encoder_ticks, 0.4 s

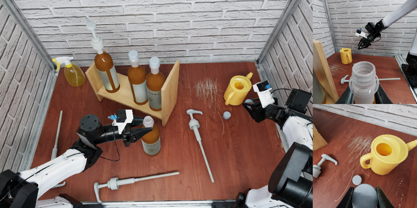R joints -29 90 57 -20 -45 -40, 386 -387 156, 72 40 -57, 46 -89 -4, 31. L joints -27 78 31 48 51 0, 256 22 252, 19 -98 1, -98 -19 0, 29. Camera -49 -22 892, 52 2 -86, -2 -100 -3
1717,3069,2696,1819,1534,1590,31,1737,2937,2402,2589,2629,2048,29

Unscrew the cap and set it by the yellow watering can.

1714,3155,2675,2002,1645,1705,0,1730,2937,2399,2581,2645,2052,0
